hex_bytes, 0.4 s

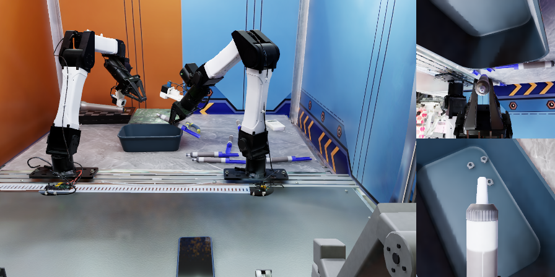R -132 375 1237, -60 75 27, 41 1 91, 18. L -261 302 1299, 66 69 -30, 40 1 91, 24. Camera 491, 0 34 94, 100 0 0

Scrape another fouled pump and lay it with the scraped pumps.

8027FB802800800800FFF8047FF7FF800800800FFF
